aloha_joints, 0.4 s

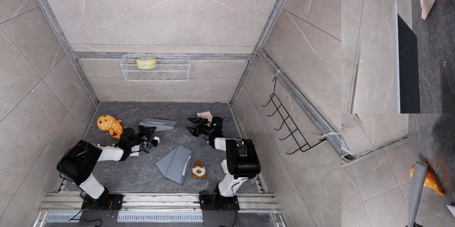R joints 2 97 40 41 -54 97, 405 -162 162, 55 82 -17, -38 6 -92, 58. L joints -27 95 32 54 20 81, 366 52 157, 67 -73 -15, -27 -4 -96, 0. Camera -141 -40 894, 65 -1 -76, 0 -100 1
[-0.468, 1.652, 0.554, 0.936, 0.355, 1.408, 0.00, 0.028, 1.695, 0.703, 0.709, -0.944, 1.692, 0.64]

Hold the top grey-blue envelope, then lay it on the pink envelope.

[-0.367, 1.743, 0.639, 1.078, 0.655, 1.563, 0.00, 0.082, 1.805, 0.694, 0.993, -1.004, 1.854, 0.65]
